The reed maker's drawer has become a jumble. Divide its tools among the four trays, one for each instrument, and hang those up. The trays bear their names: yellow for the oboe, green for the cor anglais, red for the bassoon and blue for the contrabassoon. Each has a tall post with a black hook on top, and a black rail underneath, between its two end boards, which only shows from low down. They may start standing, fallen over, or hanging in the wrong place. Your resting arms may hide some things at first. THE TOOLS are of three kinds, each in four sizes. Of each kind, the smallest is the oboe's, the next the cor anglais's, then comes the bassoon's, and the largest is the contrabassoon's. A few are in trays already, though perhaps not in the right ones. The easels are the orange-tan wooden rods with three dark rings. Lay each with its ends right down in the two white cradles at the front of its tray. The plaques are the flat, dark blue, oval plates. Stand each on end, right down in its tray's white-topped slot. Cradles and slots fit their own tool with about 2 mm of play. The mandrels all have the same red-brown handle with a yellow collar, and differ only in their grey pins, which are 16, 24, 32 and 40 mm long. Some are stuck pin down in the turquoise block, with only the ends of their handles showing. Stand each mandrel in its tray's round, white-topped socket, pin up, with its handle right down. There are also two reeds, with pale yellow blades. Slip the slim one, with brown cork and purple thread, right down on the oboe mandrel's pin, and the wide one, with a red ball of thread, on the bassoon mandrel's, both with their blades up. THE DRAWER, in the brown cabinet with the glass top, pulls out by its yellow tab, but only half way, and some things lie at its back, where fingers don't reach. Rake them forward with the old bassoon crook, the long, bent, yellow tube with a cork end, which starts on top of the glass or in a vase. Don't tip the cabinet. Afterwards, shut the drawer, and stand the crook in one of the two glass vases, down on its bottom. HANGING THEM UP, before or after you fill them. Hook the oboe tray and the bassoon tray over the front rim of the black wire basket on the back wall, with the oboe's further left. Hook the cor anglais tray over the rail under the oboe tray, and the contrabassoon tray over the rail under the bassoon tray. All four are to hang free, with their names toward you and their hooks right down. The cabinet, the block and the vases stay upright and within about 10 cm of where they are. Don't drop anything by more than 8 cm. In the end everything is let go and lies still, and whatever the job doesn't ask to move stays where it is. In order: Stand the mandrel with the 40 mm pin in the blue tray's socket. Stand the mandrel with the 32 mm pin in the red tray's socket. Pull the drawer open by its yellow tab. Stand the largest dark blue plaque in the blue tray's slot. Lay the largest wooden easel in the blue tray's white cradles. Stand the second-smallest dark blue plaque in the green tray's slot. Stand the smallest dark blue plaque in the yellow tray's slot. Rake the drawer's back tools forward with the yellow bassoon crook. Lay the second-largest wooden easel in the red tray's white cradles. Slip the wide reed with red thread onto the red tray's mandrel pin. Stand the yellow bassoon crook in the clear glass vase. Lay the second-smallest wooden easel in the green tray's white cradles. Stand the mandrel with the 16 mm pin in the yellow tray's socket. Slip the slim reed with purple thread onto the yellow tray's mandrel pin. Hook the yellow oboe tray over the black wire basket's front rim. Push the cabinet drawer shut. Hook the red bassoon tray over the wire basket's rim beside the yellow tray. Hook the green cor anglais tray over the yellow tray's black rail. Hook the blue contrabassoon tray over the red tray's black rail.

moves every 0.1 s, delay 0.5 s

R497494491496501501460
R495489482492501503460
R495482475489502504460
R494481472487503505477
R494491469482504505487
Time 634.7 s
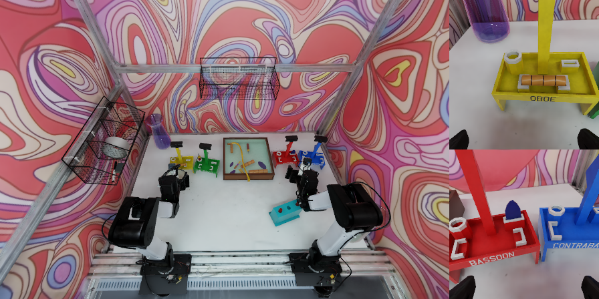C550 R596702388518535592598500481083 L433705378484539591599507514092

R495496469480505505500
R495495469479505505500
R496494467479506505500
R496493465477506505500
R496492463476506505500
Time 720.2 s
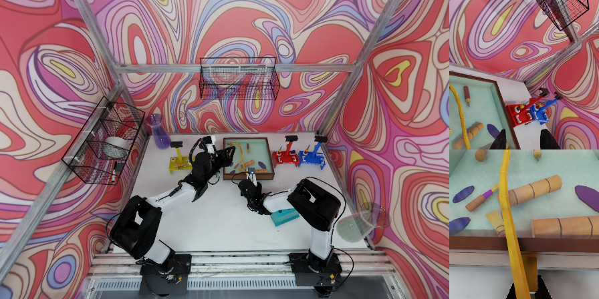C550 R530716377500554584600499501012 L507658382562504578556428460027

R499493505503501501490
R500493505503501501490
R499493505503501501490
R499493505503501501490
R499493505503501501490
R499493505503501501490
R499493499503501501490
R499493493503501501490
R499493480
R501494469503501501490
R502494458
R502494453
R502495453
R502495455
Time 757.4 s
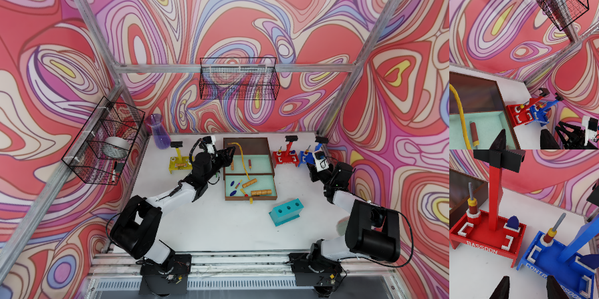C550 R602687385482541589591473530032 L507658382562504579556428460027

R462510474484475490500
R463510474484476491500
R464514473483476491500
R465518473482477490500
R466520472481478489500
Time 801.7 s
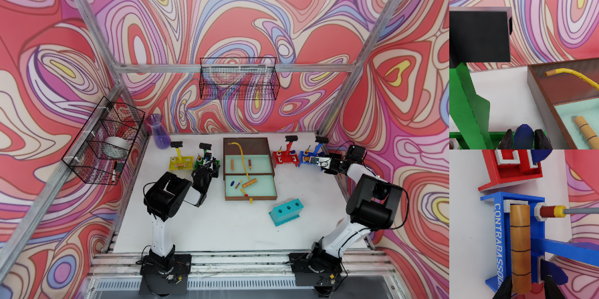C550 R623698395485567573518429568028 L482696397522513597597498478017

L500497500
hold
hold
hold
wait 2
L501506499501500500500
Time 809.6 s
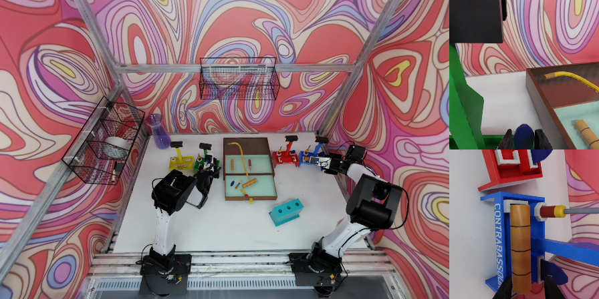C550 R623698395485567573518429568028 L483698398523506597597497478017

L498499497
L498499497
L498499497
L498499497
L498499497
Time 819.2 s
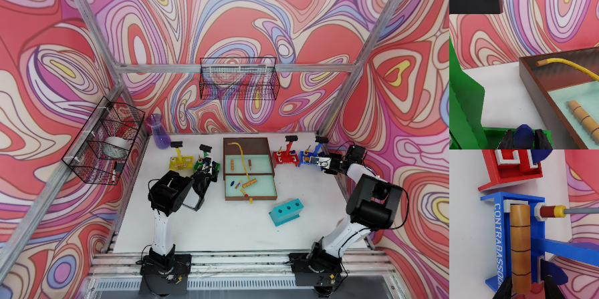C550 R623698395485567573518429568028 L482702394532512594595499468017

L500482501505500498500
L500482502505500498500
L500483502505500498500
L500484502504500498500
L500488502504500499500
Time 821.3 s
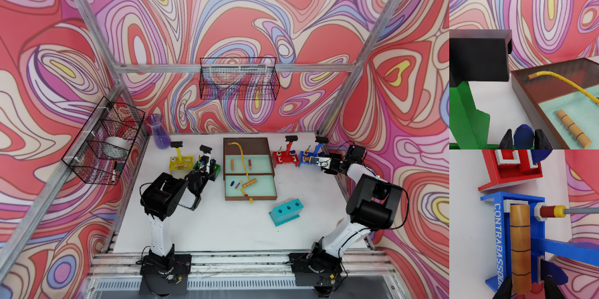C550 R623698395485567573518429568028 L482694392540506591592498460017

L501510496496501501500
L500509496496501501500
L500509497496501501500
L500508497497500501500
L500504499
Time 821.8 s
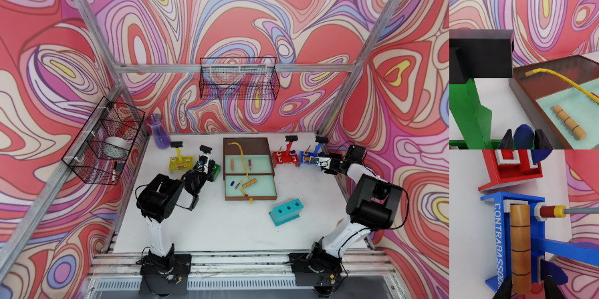C550 R623698395485567573518429568028 L481694391543508590590498457017

hold
hold
hold
hold
hold
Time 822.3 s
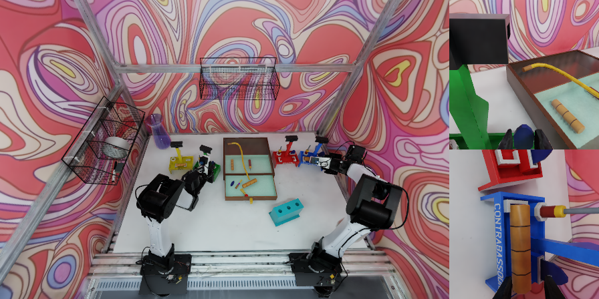C550 R623698395485567573518429568028 L482696390544511589590497456017

L500501500
L500503500
L500505500
L500508500
L501509500
L501511500
L501511500
L500510500
L500509501
L501509502
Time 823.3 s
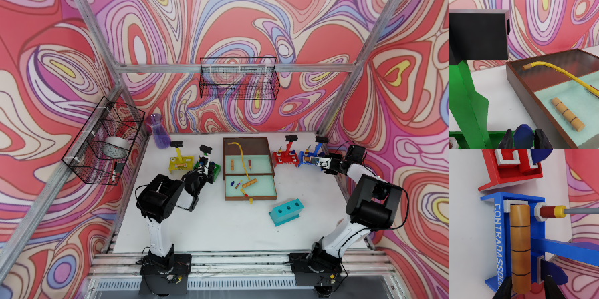C550 R623698395485567573518429568028 L482696390544511589590497456017

L501510502
L502510502
L501510502
L501511502
L501510502
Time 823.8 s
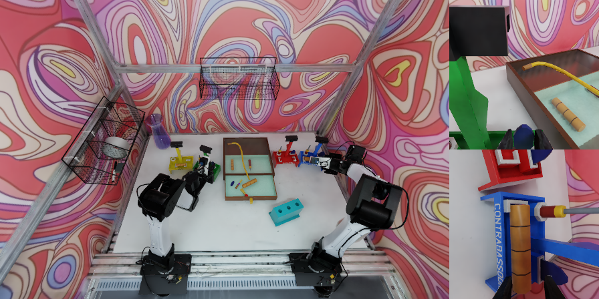C550 R623698395485567573518429568028 L482697390544510589590497456017

L501508502
L501507502
L501507502
L501507502
L501507502
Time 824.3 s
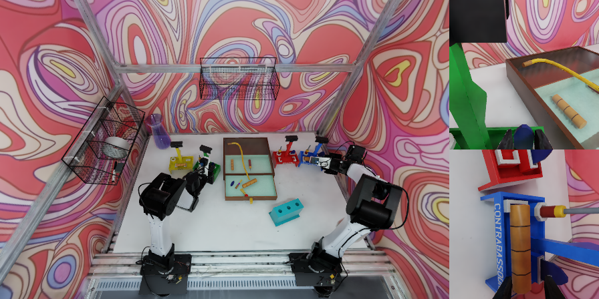C550 R623698395485567573518429568028 L482698390544511589590497456017

L501507502
L500506502
L500503501
hold
L500498501
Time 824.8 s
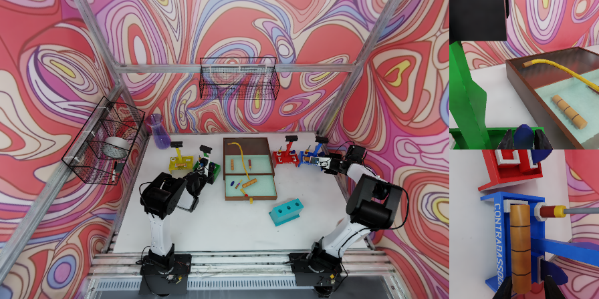C550 R623698395485567573518429568028 L482699390544510589590498456017

L500498501
hold
hold
hold
hold
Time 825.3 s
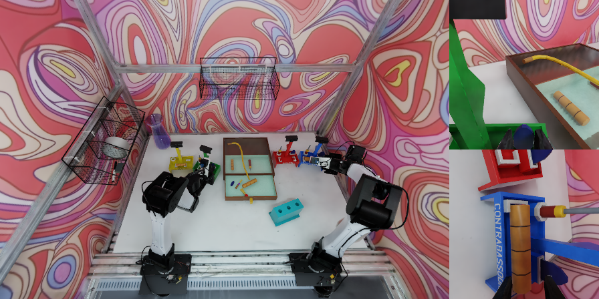C550 R623698395485567573518429568028 L482701391544511589590497456017

L500503500
L501507500
L501507500
L500505500
L501499500501500500514
L501498500501500500509
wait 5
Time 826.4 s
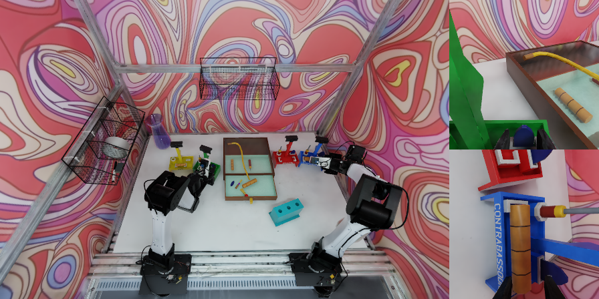C550 R623698395485567573518429568028 L482703391543512589590497457027

L498495494
L495490488
L493489483
L492488483
L493491486
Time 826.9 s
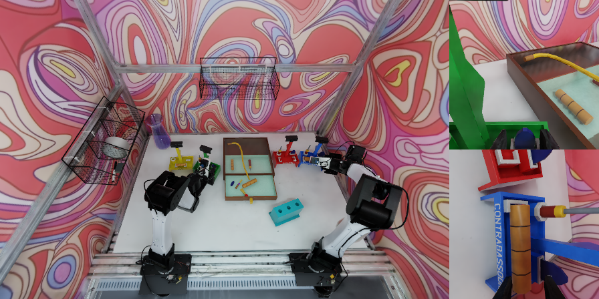C550 R623698395485567573518429568028 L481702391543512589590497457026

L493495488
L494495488
L494492489
L494490490
L494490491
L495491493
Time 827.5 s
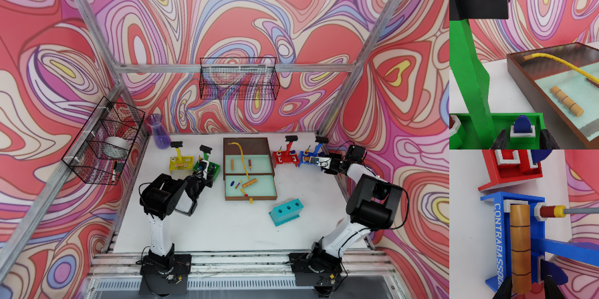C550 R623698395485567573518429568028 L479701385543513589590497457026

L496492495
L497493497
L497493497
L497493497
L497493497
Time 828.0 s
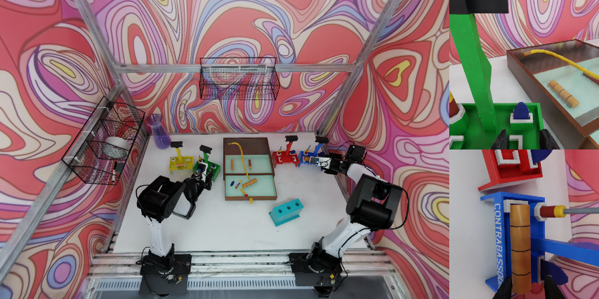C550 R623698395485567573518429568028 L478700383543513589590497457026

L497494498
L498496500
hold
hold
hold
hold
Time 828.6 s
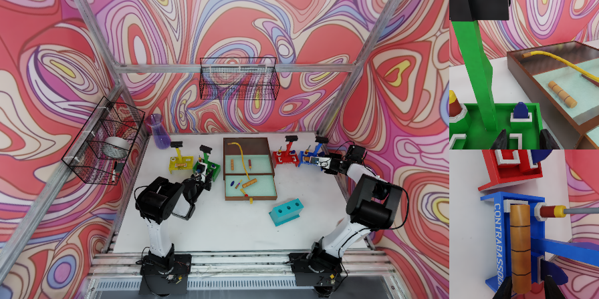C550 R623698395485567573518429568028 L478698382543511590590498457026

L504501498494501504500
L507500497489501506500
L511500496485501509500
L513506496481501510500
L516516495477501512500
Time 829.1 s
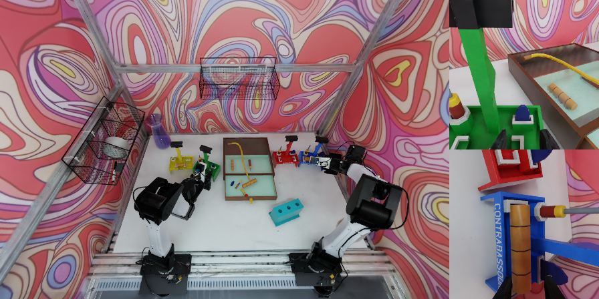C550 R623698395485567573518429568028 L478698382543512589590497457026

L514523493474500514500
L514524491472500515500
L513522489472500516500
L514521487471500517500
L514521485471500517500
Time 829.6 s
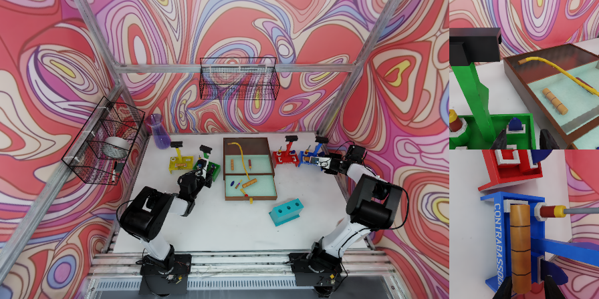C550 R623698395485567573518429568028 L482691381545524586589498454026

L514521483470500518500
L513522481469500518500
L512527481468499519500
L511532479466499519500
L510535477466498520500
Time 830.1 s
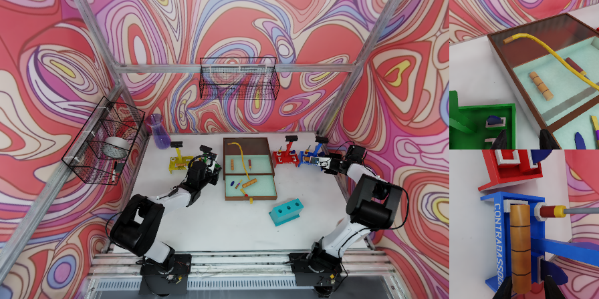C550 R623698395485567573518429568028 L489691380542549576588499452026

L509533476467498519500
L509532475467498519500
L508533475468499519500
L506533475469499519500
L503533475471499518500
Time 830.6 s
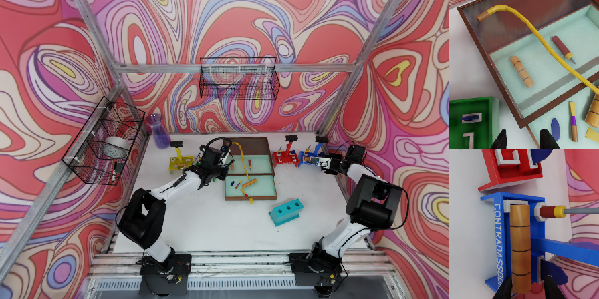C550 R623698395485567573518429568028 L499691378533577555586499449026

L500529475474499516500
L498526476478499514500
L498523477481499512500
L499521479483500511500
L500521481484500510500
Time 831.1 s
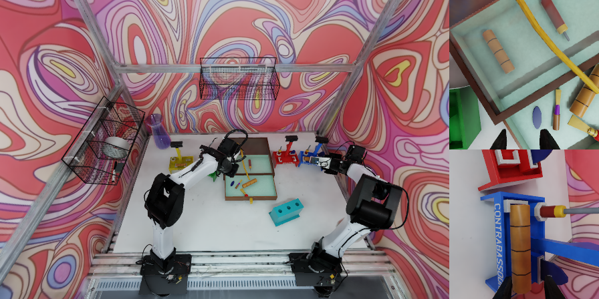C550 R623698395485567573518429568028 L505697376520593530586498449026

L500520483484500510500
L500520483485499510500
L499517483487499508500
L497515482489499507500
L496513482491500506500
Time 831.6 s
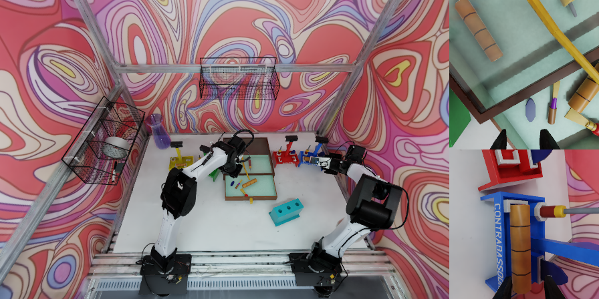C550 R623698395485567573518429568028 L507701375512598517586498449026

L497511485493500506500
L498511487494500505500
L498511488494500505500
L498510490495500505500
L498508493496499504500
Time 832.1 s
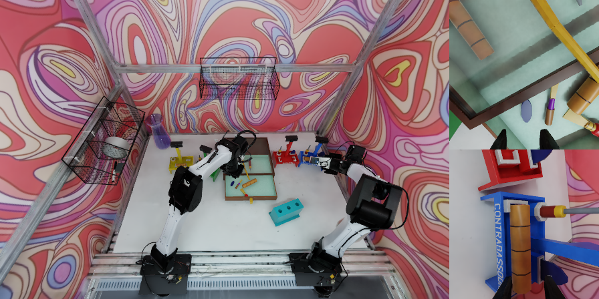C550 R623698395485567573518429568028 L507703373508599509586497450026

L498503497498499502500
L498500499
L499498501
L499499502
L500498502
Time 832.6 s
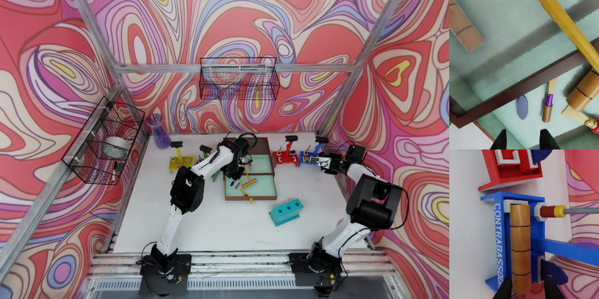C550 R623698395485567573518429568028 L507706370505600504586498449026

L500499501
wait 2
L500506502
L500512503
L499513502
L499516502
L500517502
L500518502
L500517502
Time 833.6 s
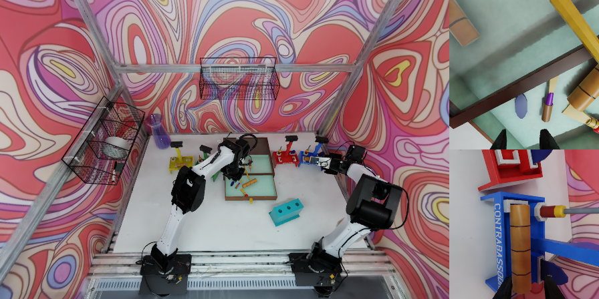C550 R623698395485567573518429568028 L507706370504600504586498450026

L500518502
L500518501
L499519500
L499519500
L499516500
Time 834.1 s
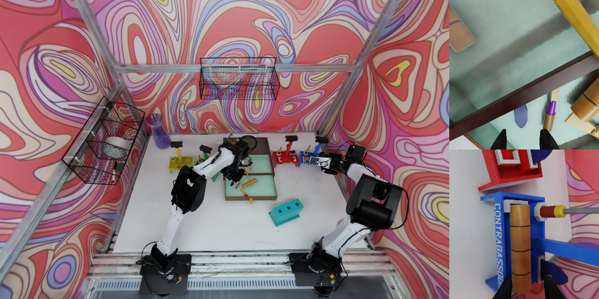C550 R623698395485567573518429568028 L508709371505600504587498450026

L499513500
L498511500
L498510499
L498510499
L498509499
